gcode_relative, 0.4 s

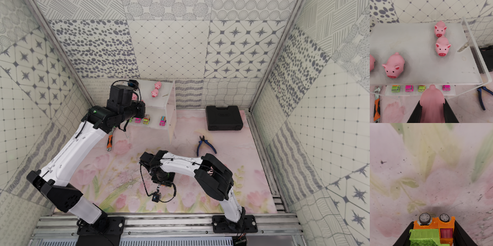R 182 25 51, -1 0 -100, 27 96 -1, 47. L 415 121 378, 82 -18 -55, -20 -98 1, 24. Camera -119 -69 903, 63 -1 -77, -1 -100 1

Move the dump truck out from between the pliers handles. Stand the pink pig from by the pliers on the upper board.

T1 G91 G1 X-4.4 Y1.1 Z-27.2 A0.1 B-0.8 C-0.1 S36.4
T2 G91 G1 X43.7 Y-5.0 Z0.9 A0.0 B-1.4 C0.1 S18.8
